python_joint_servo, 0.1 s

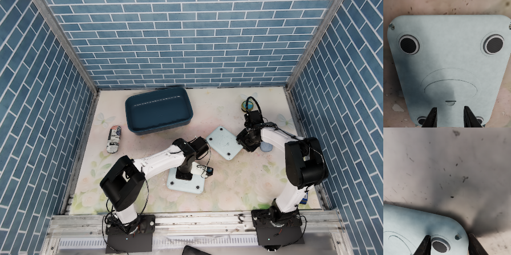R joints 11 103 60 -32 -8 59, 349 -217 22, 22 18 -96, -71 -65 -29, 36. L joints -50 102 68 -57 0 50, 197 68 55, 0 1 -100, -98 20 0, 25. Camera -112 43 980, 51 -1 -86, -4 -100 -1
right.servo_j([0.191, 1.792, 1.040, -0.560, -0.140, 1.029])
right.gripper.move(0.036)
left.servo_j([-0.880, 1.774, 1.195, -0.995, 0.001, 0.881])
left.gripper.move(0.025)

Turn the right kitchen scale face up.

right.servo_j([0.183, 1.778, 1.084, -0.638, -0.154, 0.980])
right.gripper.move(0.000)
left.gripper.move(0.024)
